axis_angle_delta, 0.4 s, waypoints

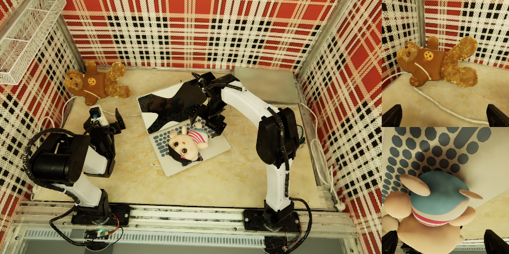R 318 -52 118, -12 25 -96, -48 -86 -16, 93. L 357 342 141, 96 28 -7, 29 -96 6, 93. Camera -161 3 892, 53 -1 -85, 3 -100 3

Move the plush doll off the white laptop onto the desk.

right position: -0.4 1.6 -6.2; rotation: 0.56 -0.80 -0.23 1.4
left position: 0.0 0.0 0.0
